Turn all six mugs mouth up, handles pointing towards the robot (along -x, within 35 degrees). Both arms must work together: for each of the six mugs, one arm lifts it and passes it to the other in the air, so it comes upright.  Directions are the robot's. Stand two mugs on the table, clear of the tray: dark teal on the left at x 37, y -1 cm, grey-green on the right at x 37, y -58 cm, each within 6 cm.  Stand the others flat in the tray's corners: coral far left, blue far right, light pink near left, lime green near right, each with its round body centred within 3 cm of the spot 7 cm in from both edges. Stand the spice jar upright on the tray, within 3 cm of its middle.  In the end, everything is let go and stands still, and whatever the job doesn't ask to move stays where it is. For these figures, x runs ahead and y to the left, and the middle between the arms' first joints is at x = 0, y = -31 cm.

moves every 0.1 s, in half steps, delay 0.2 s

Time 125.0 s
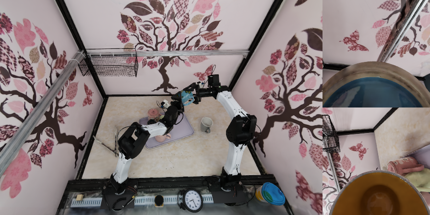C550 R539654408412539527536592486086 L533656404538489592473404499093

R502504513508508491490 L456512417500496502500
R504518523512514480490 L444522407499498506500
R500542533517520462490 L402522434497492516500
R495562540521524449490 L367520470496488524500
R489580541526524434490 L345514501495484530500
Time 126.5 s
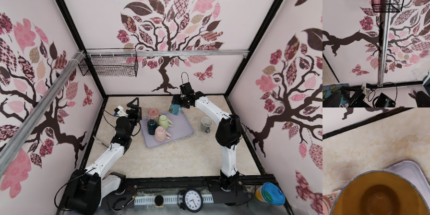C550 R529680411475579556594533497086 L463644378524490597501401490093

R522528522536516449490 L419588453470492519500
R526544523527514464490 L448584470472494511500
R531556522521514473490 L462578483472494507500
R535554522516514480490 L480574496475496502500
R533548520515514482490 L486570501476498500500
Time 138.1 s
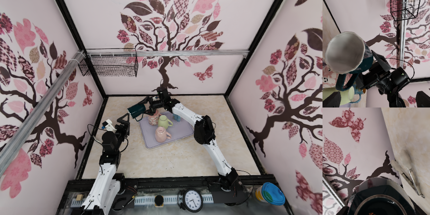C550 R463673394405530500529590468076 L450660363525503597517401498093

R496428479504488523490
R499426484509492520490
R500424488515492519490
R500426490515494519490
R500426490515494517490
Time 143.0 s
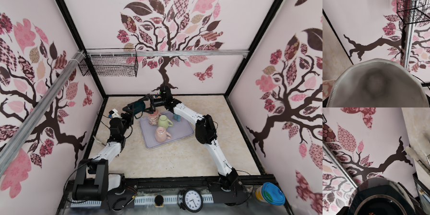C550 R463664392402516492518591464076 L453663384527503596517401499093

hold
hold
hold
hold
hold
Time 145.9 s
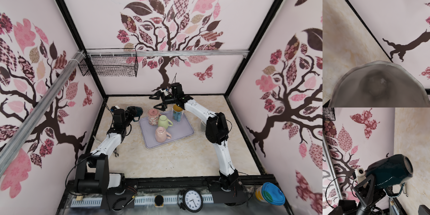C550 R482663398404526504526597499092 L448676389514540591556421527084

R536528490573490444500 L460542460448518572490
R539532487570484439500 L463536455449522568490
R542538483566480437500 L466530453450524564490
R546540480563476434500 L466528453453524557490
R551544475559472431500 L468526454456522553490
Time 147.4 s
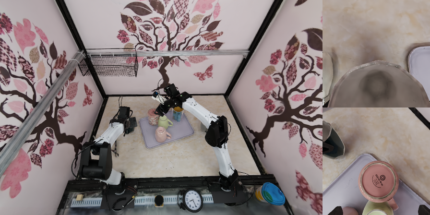C550 R493675395440574529546502589092 L439697378488583555597497525084

R514554488489500484500 L485512491497496508490
R514554488489502484500 L486514489497496508490
R514554488489502484500 L486514487495496507490
R514554488489502484500 L486514487495494507490
R513552486488502486500 L488512488495496505490
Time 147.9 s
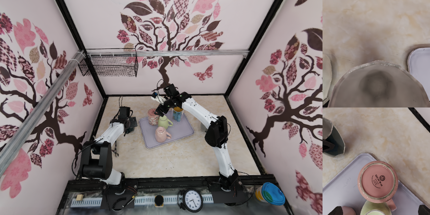C550 R493675395441575530544499590092 L439698379488582556597497525084

R510544488488500488500 L490510490495496505490
R508530489491500492500 L493508493
R503514494495500495500 L497504495
R500500498 L499502496
R498494500 L501502496
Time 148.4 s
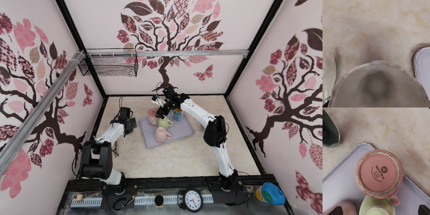C550 R495682393446580526545500589092 L438699378485582555596500526084

R498492502
R497492504
R497492504
R497492504
R498492502
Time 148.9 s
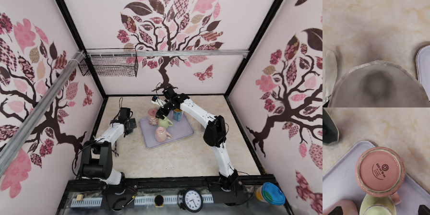C550 R495683393447581526545501589092 L437700377484583553596501527084

R498492502 L502498502
R498494502 L502498502
R498494502 L502496502
R498494502 L502498502
L502498502
L502498502
L502498502
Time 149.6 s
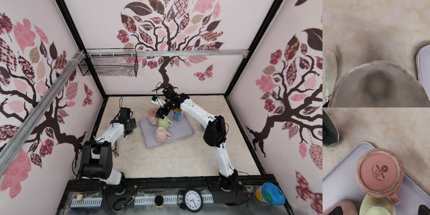C550 R495682393447580527545500589092 L438700377484583553596501527084

hold
R493502505504496503500 L500508502498500500490
R486504510505492505500 L500518500496500499490
R474524520505492505500 L500516500496500499514
R462546528505490505500 L500514500496500499511
R457564527501492504500 L500510498496500499509
R453570522500494502500 L499508494496500499500
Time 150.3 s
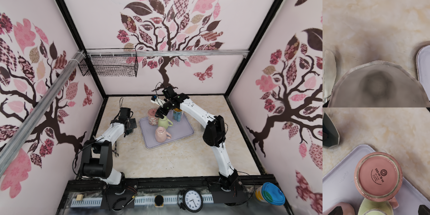C550 R493683395445579527543499590092 L438700378484583554596501526088

R450558515 L502490486
R449542513503496505500 L506474479496502499500
R459532511503498505500 L507454463494502499500
R472530509 L508440445490500500500
R484528509500502502500 L515400462505494493500
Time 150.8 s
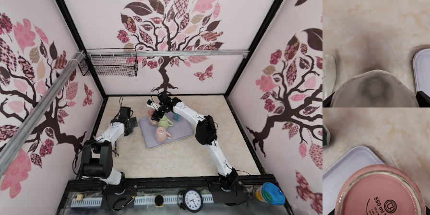C550 R485697398445580524540499592092 L438697379485582555597500526093

R491528506 L525370484523488486500
R495522503 L538392513539482473500
R495514503 L547428531549480462500
R498510502 L554470538551480454500
R500512500 L559486543552482448500
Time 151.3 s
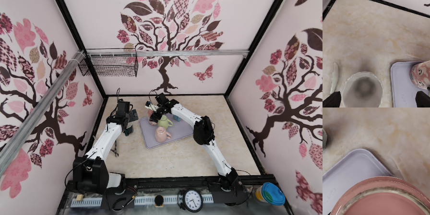C550 R483701399445580524539499592092 L443675379487572568595490528093

R502510500496502499476 L560478537555486445500
R506508501496502499476 L561460535562488440500
R505508497494502499484 L557450524564492436500
R505508497494502499483 L554444514563494434500
R500498500496502501483 L549440499561498432500
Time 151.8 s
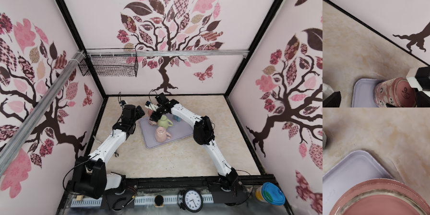C550 R482701399444579525539498592086 L456670386499546589583451526093

R495486503499502504490 L547434486561502430500
R493456503504502509490 L540434469560506427500
R489426502510502514490 L534434455558508427500
R490376500516502521490 L526440444551512432500
R488328498523502529490 L520446436546514435500
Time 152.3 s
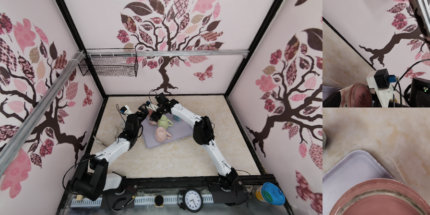C550 R482701399444579525539498592086 L466664385511512599556417504093

R483272495518510548490 L511458439536514448500
R475218493514518568490 L506470444528514456500
R476216496498526581490 L504484458519512471500
R478236498482528588490 L502498468511508482500
R485282503466528587490 L502506478504506491500
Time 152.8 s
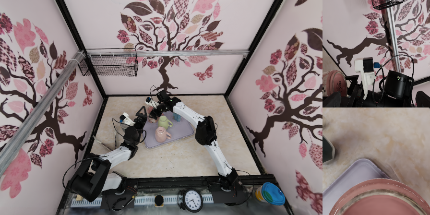C550 R481688399439574529546504589086 L470657376516484597524405480093

R492322509455526583490 L502514486
R503346517447526578490 L502520490
R507350516446524576490 L502522490495504503500
R506358511444520573490 L501524492495504505500
R504364503443514571490 L503524492495504505500
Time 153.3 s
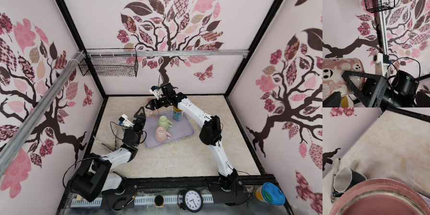C550 R479671399423558525555543572086 L470654374516477596517405475093

R502364498441510569490 L503520492495504505500
R505366497439508566490 L505512495497504504500
R509372496438506562490 L505506497
R513386494435502557490 L504506499
R516398493438500552490 L504504501
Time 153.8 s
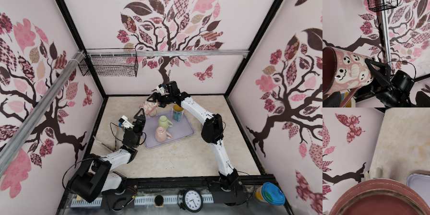C550 R481666402411543516546585526086 L470657373517479596517404476093

R516404493441498548490 L502504500
R512416492452496540490 L502504502
R508420489463494536490 L500504502
R501424486481492529490 L500504502
R497432483494492523490 L500504502
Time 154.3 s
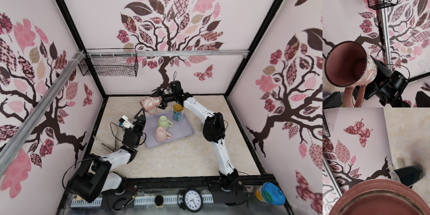C550 R483664403405531507529593479086 L470657373518479596517405476093

R499432486504492521490
R500432488511492518490
R502430490515492517490
R502426490519492518490
R501426492519492518490
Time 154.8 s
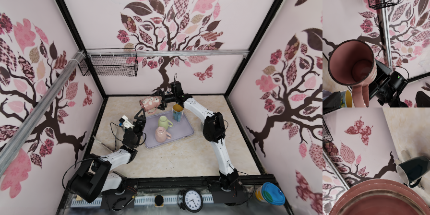C550 R483664402404528504525590465086 L471657373518480596518405476093

R501426492519492518490
R501430492520492516490
R501436492518494513490
R505444497514498511490
R504452499513500508490
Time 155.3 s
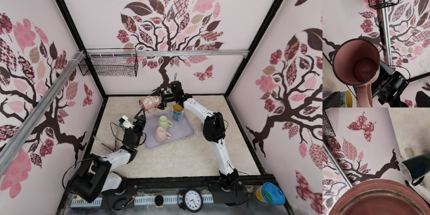C550 R482662401403524501523592468086 L471657373518480596518405476093

R506458499509502506490
R506468499506502503490
R506482501
R504500503
R501510506
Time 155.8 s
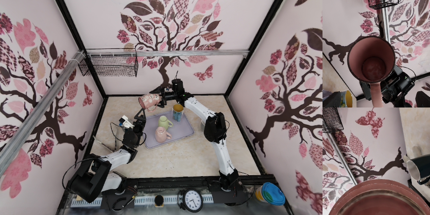C550 R482655400402520501519595474086 L471657373518480596518405476093

R499512506
R497512504
R497512504
R497512504
R497512504
R497512504
R497510504
R499510504
R497512504
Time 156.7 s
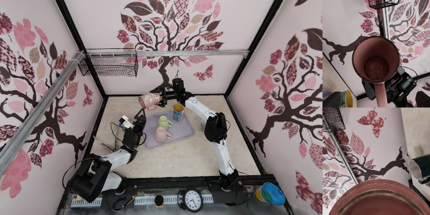C550 R483654400402519502518595474086 L471657373518480596518404477093

R497512504
R498512502
R498510502
R498510502
R498510502 L503496507
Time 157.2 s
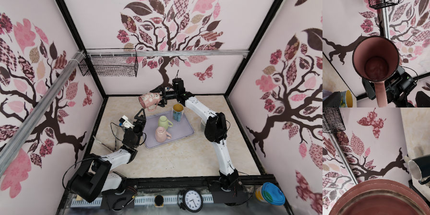C550 R483653401402520502518595474086 L471657373518480596518404477093

R498510502 L505494515502502500500
R498510502 L509492538
R498508502 L514486559
R500506500 L514476572
L512472571505502497500
L511466561507502495500
L511468553505502495500
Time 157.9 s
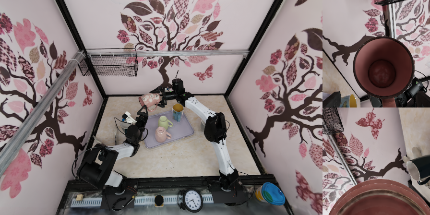C550 R482655401402520502519594473086 L473660383518483597520404480093

L508480544
L505488538
L503490527
L502490521
L502492513
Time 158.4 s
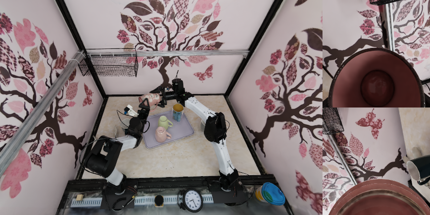C550 R482655401402520502519594473086 L475655391518481596519405477093

L501494508
L499494506
L499494506
L499494506
L499494506
L499494506
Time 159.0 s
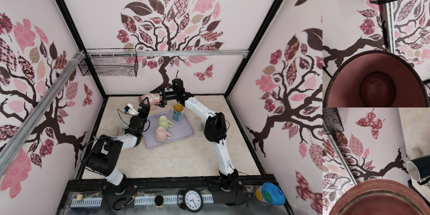C550 R482655401402520502519594473086 L475655393518481597519404478093

L500496502
L500496500
L502496500
L500494500
R500496498 L500494500
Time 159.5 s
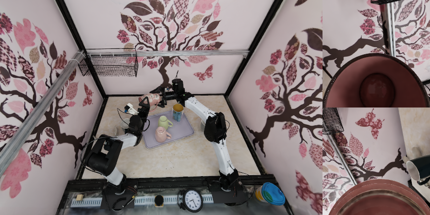C550 R482655401402520502519594473086 L475655394518482597518404478093

R500496498 L500494500
R500496500 L500494498
L500494500
R500496498 L500494500
L500494498
L500494498504500501475
L500494498504500501475
L502492498504500499481
L502492498504500499481
L500492498504500499481
R500498500500500500514 L500492498
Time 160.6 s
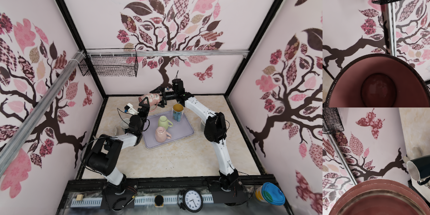C550 R482655401402520502519595474086 L475656394518482597518404479088

R500498500500500500508 L500492498
R500498500500500500507 L500492498
L501488496
L498488498
L498490498
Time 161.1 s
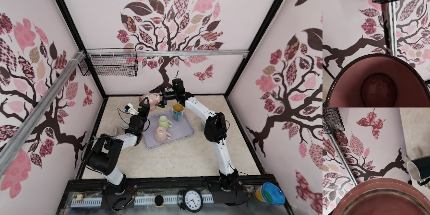C550 R482655401402520502518595474092 L475656395519482597519404479088

R514498501 L496490497
R531494499 L498490498
R554492495 L498490498
R576494493498498498500 L498496500
R595500501516504493500 L499514506494498511490
R605506505533510486500 L502532513486496522490
R571518478553508477500 L508558524473494540490
R531534451566504469500 L510570532464494552490
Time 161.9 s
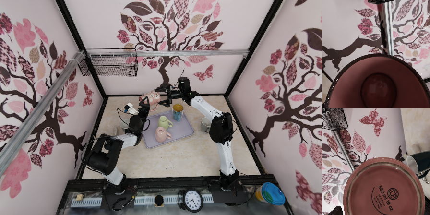C550 R493650399402519503518596477093 L475655394519480596519405477088

R504562432570502462500 L512566535462496564490
R493588426569500454500 L512560535461498572490
R502604431568498449500 L510560526460502576490
R517606442569500445500 L505564517459506580490
R528610444569498443500 L499568504457510582490
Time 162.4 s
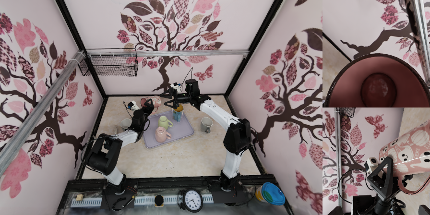C550 R500646386405527514530593520093 L477667400519509598552414498088

R533612441569496441500 L497570493455514583490
R537616440568492437500 L491564482453518581490
R541620440567490435500 L489558474453520579490
R546624445565486434500 L486552465456524575490
R552628446561484432500 L485548459457526571490
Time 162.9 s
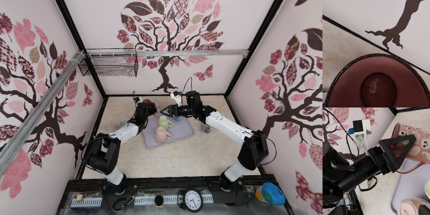C550 R504655369413542526548563560093 L477677400515541590586449509088

R554630451557484433500 L483544456460526566490
R551628452552484436500 L481540456463524560490
R544620461541486444500 L484532467473520548490
R533608473533488453500 L487526479483516538490
R520596489519492463500 L490542486487510526490
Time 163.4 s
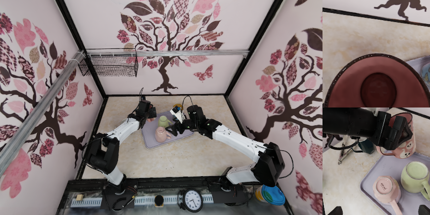C550 R512668355424554535552519583093 L475683395509564576599486501088

R511590496507496471500 L492558490491504517490
R508576501500500478500 L492564490492502511490
R508570501495502481500 L490568488494500509490
R508568501493502481500 L492556488494498509490
R508568499491502482500 L494538491497498506490
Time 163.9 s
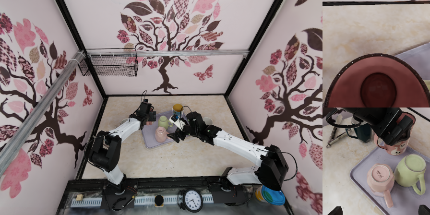C550 R514674353428557539548501588093 L474691393506570571600497494088

R508570499491502482500 L495518495
R508568499491502482500 L492510497
R509562497491502484500 L492510497
R509542497494502489500 L491512494497496506490
R507518497497502493500 L491514492497496506490
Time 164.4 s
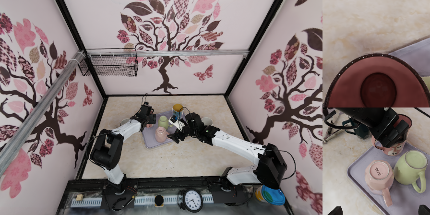C550 R514679353431561539549500587093 L474695392506571570600498494088

R504506499 L491514492497496506490
R502504498 L491514492497496506490
L493512493
L497508495
L499504496
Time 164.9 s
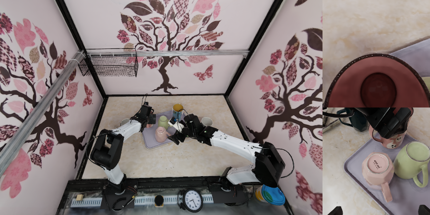C550 R515682353433564539550499587093 L474696392504571570600499495088

L498504498
L498502498
L498504498
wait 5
R486492512505500507495 L498512498496500501490
R473488524508500510495 L498522498494500501490
R453512534510500512500 L498520498494500501514
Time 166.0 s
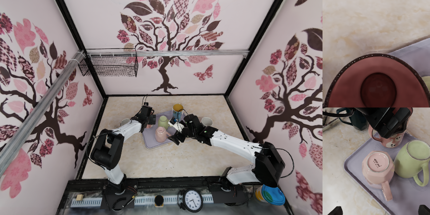C550 R515683353434564538550500587092 L473697391503572570600501495088

R438534540510502512500 L498512498496500501507
R429550542506502509500 L498502498498500500506
R432554541505502507500 L499502494
R433540543505504507500 L497506491
R431520544508504512500 L498508489494502501500
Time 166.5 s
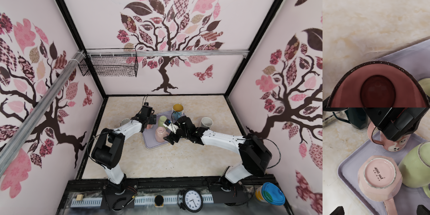C550 R507694357434565537548500588089 L473697392502571570600501496093

R440504540510504512500 L498508489494502501500
R454506532506504511500 L498508489494502501500
R470506521505504507500 L498510489492502501500
R479506515503504505500 L498510489492502501500
R486496512503502505500 L498508489492502501500
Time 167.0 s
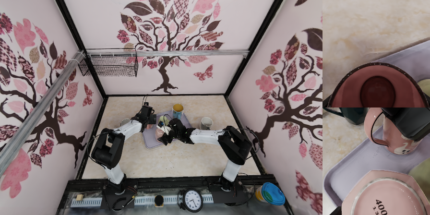C550 R498705361434566536548500588089 L473697393502571571600501496093

R488488512503502507500 L502506490494502499500
R488484512503502507500 L503502494
R488484512503502507500 L505500497
R492484511503502507471 L502498500
R496486509501502506471 L502496502
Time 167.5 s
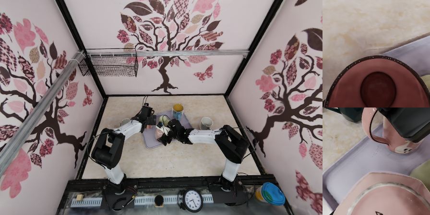C550 R497707361435566536548499588089 L473699391502573568600501495093

R497488508501502506482 L502496502
R497488508501502506482 L502496502
R497484504500502502482 L503476494
R500482502496502499490 L504456487502500498500
R502460500494502499490 L501436470500500500500
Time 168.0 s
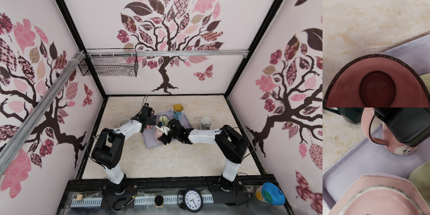C550 R497706361435566537548499588079 L473699391503573568600501494093

R504438499494502499490 L496426455498500502500
R498390502488508512490 L480402464510484492500
R489342502483514527490 L461388477522468482500
R477306516477524551490 L425408489530446471500
R468284529475530571490 L397436494533432465500
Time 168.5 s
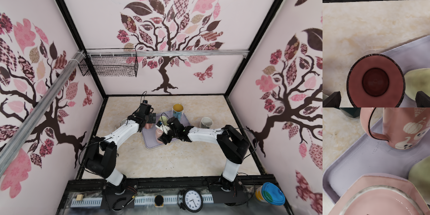C550 R498704360439572532550503587079 L473683386505570571600497496093

R474306534466534577490 L388460490536426460500
R479336535458532578490 L393474485539426454500
R482358531454528577490 L425466478546436447500
R479360529453526579490 L445452476555442441500
R476358530455522581490 L475448467559452433500
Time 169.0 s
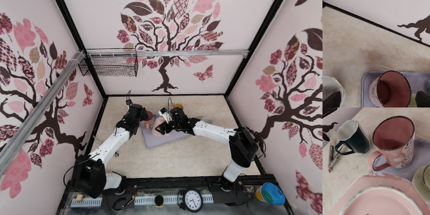C550 R496684364428562532561534572079 L459671382492556583593475526093

R476356530456520584490 L503450460560462427500
R481362527455514583490 L540458448557480423500
R488374524453512581490 L559464442553490420500
R493390519450506576490 L575472434545502417500
R498408512448502572490 L582476429540510416500
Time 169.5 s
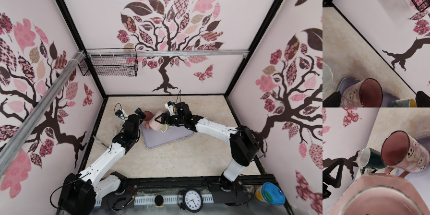C550 R494672370414543528551579535079 L459662372490529595563428529093

R501424506450498564490 L585484424531518420500
R506432503453494559490 L585488422524524425500
R504436499464494551490 L571494434516524436500
R503438496474494542490 L559500444510522447500
R498442489488494532490 L536506468504514464500
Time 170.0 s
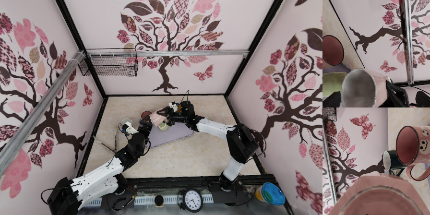C550 R495667373406524523524597495079 L479658356516508598524403504093

R494446487499492526490 L523512484502508478500
R496448489508494522490 L507514497500502490500
R497452491513494519490 L502518500
R499452494516496515490 L502520500
R501452496516496513490 L502522500
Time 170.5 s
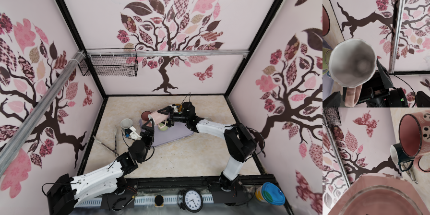C550 R495666372404518520514597480079 L486657351526501597505400500093

R501454496516496513490 L502522500
R500452498516498513490 L502520500
R500454498516498513490 L502512500
R500460498514498511490
R500466498513498508490
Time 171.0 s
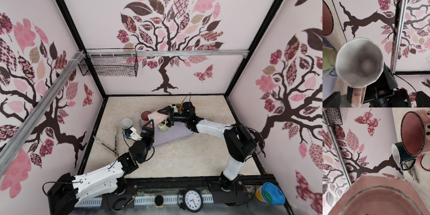C550 R494666372403516519512597480079 L486659351526502597505400501093

R501474496509500506490
R502480498506500503490
R502486498
R504488499
R502490498
